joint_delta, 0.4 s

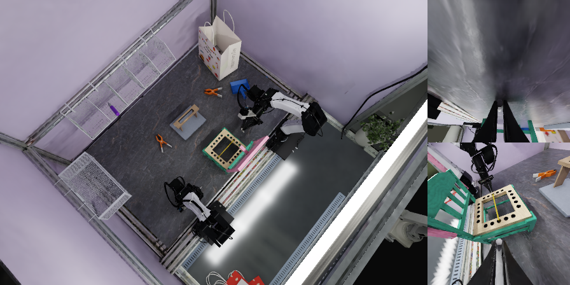R joints 0 68 39 -59 -62 -65, 171 -152 148, 2 89 -46, 92 -20 -33, 9. L joints -2 68 27 -48 18 -94, 142 243 14, -2 -31 -95, 100 1 -2, 9. Camera -11 290 1498, 18 -20 -96, -74 -67 0

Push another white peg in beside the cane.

R517477479556415339491 L500500500500500500491
